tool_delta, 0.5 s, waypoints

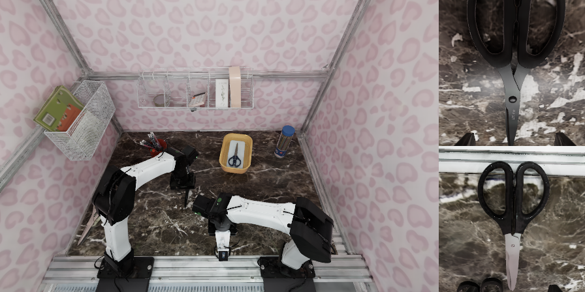R 4 802 228, 0 100 0, -100 0 -1, 46. L -168 822 422, 2 100 -2, 100 -1 3, 56. Camera 885, -1 77 64, 100 1 0

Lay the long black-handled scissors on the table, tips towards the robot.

R498501555501500502499 L500500500500500500501
